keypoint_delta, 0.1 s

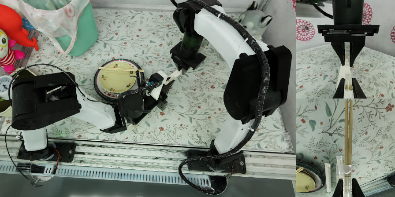R 121 580 388, -5 100 -5, 73 0 -69, 13. L 70 575 335, 70 2 72, 72 0 -70, 13. Camera 717, -1 90 43, 100 1 0

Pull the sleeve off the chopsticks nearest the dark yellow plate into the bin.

R494498495505500487487500504 L500500500491500509509501491
